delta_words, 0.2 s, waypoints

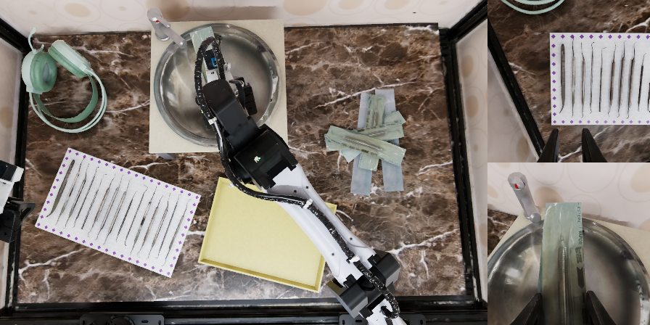R -60 671 250, -25 60 76, 95 0 32, 42. L -479 735 7, 12 95 30, 94 -1 -34, 20. Camera 885, -2 99 13, 100 2 0

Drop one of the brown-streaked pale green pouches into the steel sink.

R left 3 down 24 away 9 cw 2 close 14 L right 0 tipaway 0 open 1
